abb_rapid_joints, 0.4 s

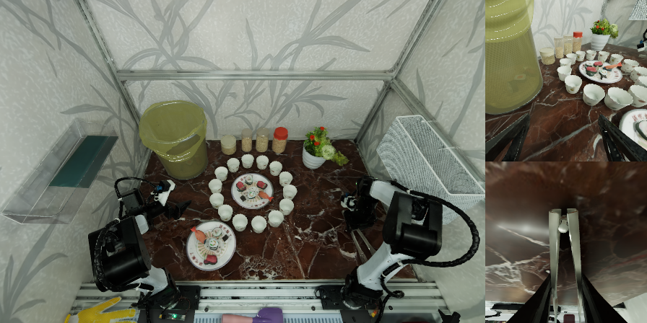R joints -16 102 59 -58 5 -26, 235 -389 16, -21 -3 -98, 16 -99 0, 38. L joints 28 87 30 15 62 39, 338 306 108, 69 -65 -31, -68 -73 0, 93. Camera -115 56 875, 63 0 -77, 0 -100 0
T_ROB_R: MoveAbsJ [-16.1,101.8,59.0,-58.2,4.8,-25.5], vmax, fine, tool0;
T_ROB_R: g_MoveTo 37.6;
T_ROB_L: MoveAbsJ [28.3,87.0,30.1,14.6,62.3,38.6], vmax, fine, tool0;
T_ROB_L: g_MoveTo 93.5;

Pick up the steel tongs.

T_ROB_R: MoveAbsJ [-16.9,97.0,60.7,-66.4,5.0,-26.9], vmax, fine, tool0;
T_ROB_R: g_MoveTo 36.8;
T_ROB_L: g_MoveTo 93.8;
